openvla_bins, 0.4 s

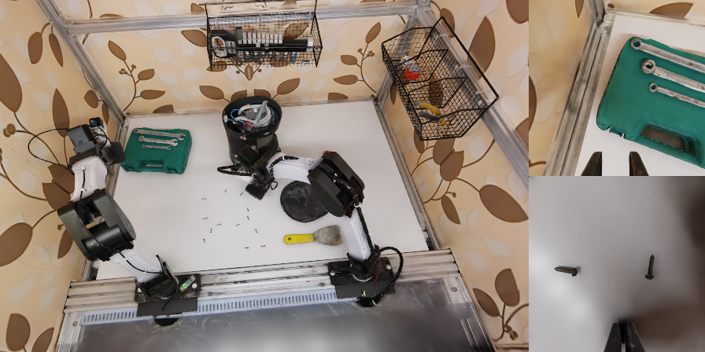R -26 56 1066, -15 38 91, 53 -75 40, 4. L -507 -82 975, -17 -21 96, 97 -23 13, 19. Camera 956, -2 -52 -86

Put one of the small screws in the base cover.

152 118 108 167 100 151 0 129 128 128 128 128 129 51
